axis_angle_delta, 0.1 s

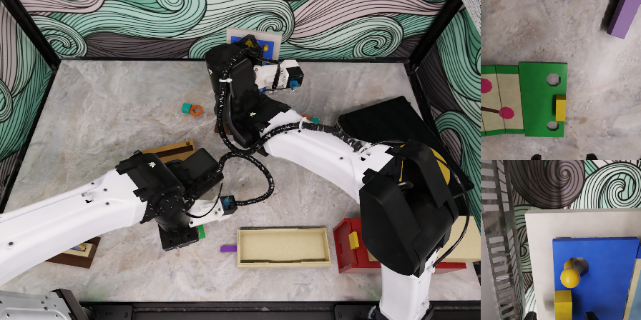R 508 -31 272, 97 -19 -12, -11 3 -99, 30. L 174 107 86, 0 -1 -100, -95 -30 0, 30. Camera 11 -5 708, 47 -1 -88, 0 -100 1

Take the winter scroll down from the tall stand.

right position: 0.4 0.0 -0.2; rotation: -0.58 0.12 0.80 1.3; gripper: 3.0
left gripper: 2.9
